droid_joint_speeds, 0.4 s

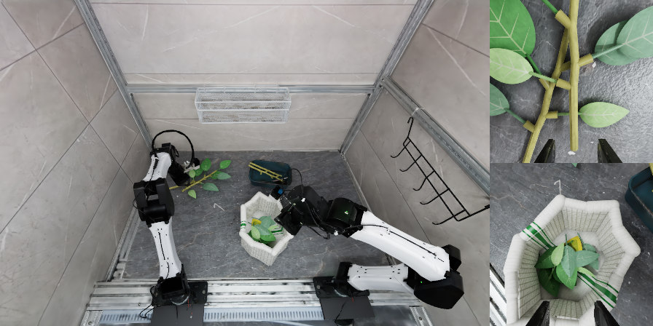R joints 56 67 71 -58 6 7, 184 -68 249, 41 44 -80, 72 -69 -1, 37. L joints 9 130 114 -68 13 63, 471 347 77, 13 -21 -97, -81 -59 2, 35. Camera -127 77 902, 65 -3 -76, -4 -100 1

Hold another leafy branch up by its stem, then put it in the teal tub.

[0.00, 0.00, 0.00, 0.00, 0.00, 0.00, 0.59, 0.00, 0.05, -0.22, 0.27, 0.01, 0.01, 0.61]
